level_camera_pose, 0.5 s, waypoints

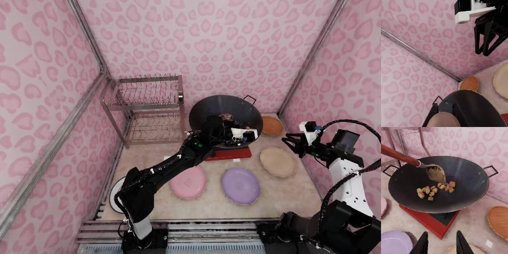R 413 580 430, -62 28 73, 77 2 64, 30. L 220 497 430, 91 5 40, 21 79 -58, 18. Camera 871, -2 75 66, 100 3 0
R603645357438528573577502564030 L555624358591505540521579442018

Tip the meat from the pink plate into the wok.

R603645357438528573577502564031 L555626358592506540520579442000
